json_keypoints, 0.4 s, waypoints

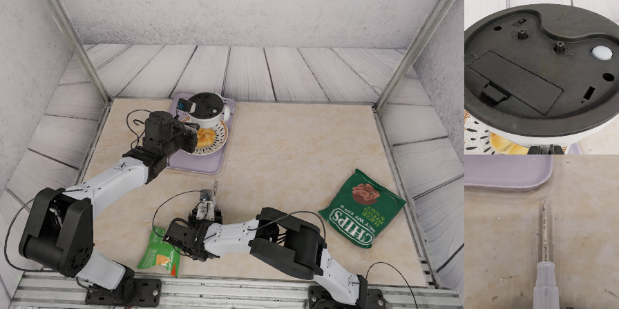R 253 90 22, 84 -4 -54, -4 -100 0, 38. L 443 138 202, 81 -39 -43, -43 -90 1, 6. Camera -96 -1 867, 55 3 -83, 4 -100 0
{"right": {"points": [152.3, 94.0, 86.2, 254.6, 118.6, 21.7, 252.1, 60.7, 21.7]}, "left": {"points": [345.8, 185.1, 253.9, 437.8, 126.4, 202.3, 448.9, 149.6, 202.1]}}

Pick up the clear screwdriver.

{"right": {"points": [156.4, 89.8, 62.8, 258.5, 111.3, -3.2, 255.8, 53.4, -0.8]}, "left": {"points": [345.7, 184.8, 254.0, 439.1, 128.9, 202.4, 447.6, 147.0, 202.1]}}
